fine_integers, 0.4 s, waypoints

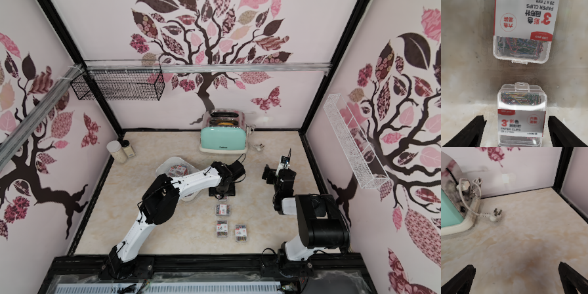R 391 -327 111, 93 -12 -35, -16 -98 -8, 93. L 307 -61 33, 20 3 -98, 1 -100 -3, 68. Camera -129 -60 899, 64 0 -77, -1 -100 -1
39085,-32749,11108,25498,-2857,17719,9340,30688,-6106,3348,-30947,-106,-3134,6796

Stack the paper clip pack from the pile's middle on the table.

39086,-32746,11113,25497,-2854,17720,9340,33666,-1441,14492,-31348,3136,-4059,6886
